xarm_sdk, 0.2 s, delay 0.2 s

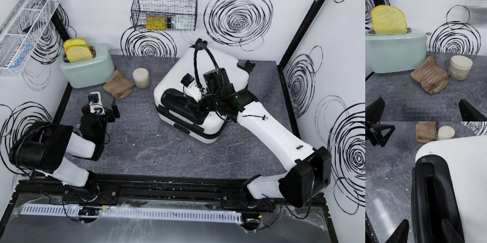R 283 -65 244, 41 58 -71, 82 -58 0, 44. L 352 300 143, 99 12 -11, 12 -99 1, 92. Camera -176 -43 894, 51 0 -86, 3 -100 2
right.set_servo_cartesian([282.7, -64.6, 243.7, -179.8, -44.9, 54.5])
right.set_gripper_position(406)
left.set_servo_cartesian([351.9, 300.4, 142.5, 174.4, -83.4, 12.7])
left.set_gripper_position(850)

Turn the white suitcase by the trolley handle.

right.set_servo_cartesian([283.8, -54.2, 244.5, -179.6, -44.2, 54.9])
right.set_gripper_position(404)
